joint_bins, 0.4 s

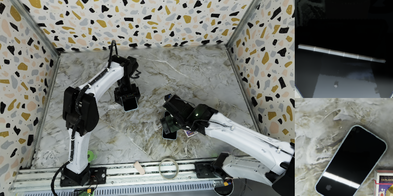R joints 46 77 54 -50 5 24, 206 -113 103, 29 14 -95, 36 -93 -3, 92. L joints -29 130 113 -85 11 -38, 330 92 71, -28 -8 -96, 19 -98 2, 74. Camera -8 10 775, 45 -1 -89, -5 -100 -1

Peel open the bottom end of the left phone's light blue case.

149 140 128 173 144 120 255 127 133 136 131 141 86 95
